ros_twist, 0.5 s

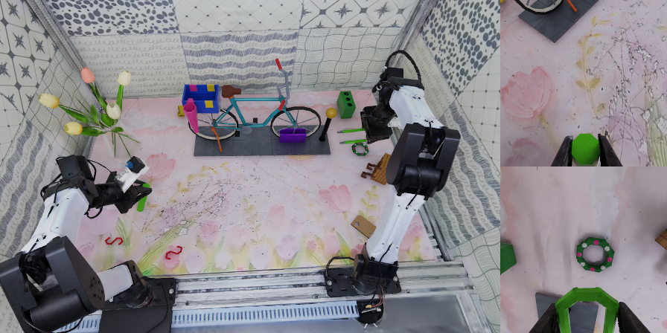R 439 -410 104, 18 -4 -98, -98 -4 -18, 48. L 267 293 119, 47 -53 -71, -78 -62 -6, 20. Camera -117 2 858, 51 -2 -86, -5 -100 -1

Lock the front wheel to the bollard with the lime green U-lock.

right_twist: {linear: {x: 0.053, y: -0.002, z: -0.028}, angular: {x: 0.16, y: -0.01, z: -0.05}}
right_gripper: {position: 0.004}
left_twist: {linear: {x: 0.034, y: -0.066, z: 0.013}, angular: {x: -0.13, y: -0.47, z: -0.36}}
left_gripper: {position: 0.000}
